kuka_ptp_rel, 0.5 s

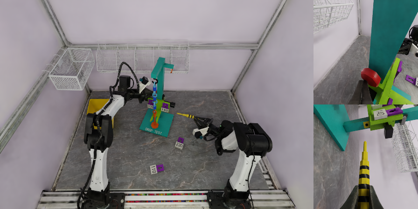R joints -3 116 33 76 -49 -85, 416 -201 98, 70 71 -8, 18 -7 98, 17. L joints -10 126 105 -12 61 30, 524 67 216, 25 -93 -27, -96 -26 1, 0. Camera -102 56 877, 63 -1 -77, -1 -100 1

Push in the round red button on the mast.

R: GRIP(3.7)
L: PTP_REL {A1 0.04, A2 -0.02, A3 0.10, A4 -0.25, A5 -0.14, A6 0.24}
